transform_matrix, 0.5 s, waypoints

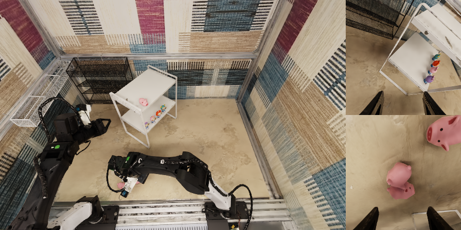R 172 118 70, 25 5 -97, 43 89 16, 67. L 330 254 299, 81 -32 -48, -7 -88 47, 53. Camera -117 -60 898, 63 -1 -78, -3 -100 -1
right matrix: -0.868 0.429 0.249 0.172 0.454 0.889 0.053 0.118 -0.199 0.160 -0.967 0.070; gripper: 0.067
left matrix: 0.577 -0.073 0.813 0.330 0.346 -0.880 -0.325 0.254 0.739 0.469 -0.483 0.299; gripper: 0.053

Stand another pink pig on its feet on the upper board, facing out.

right matrix: -0.877 0.379 0.294 0.168 0.396 0.918 -0.005 0.117 -0.272 0.112 -0.956 0.055
left matrix: 0.579 -0.073 0.812 0.330 0.346 -0.880 -0.325 0.254 0.738 0.470 -0.484 0.299
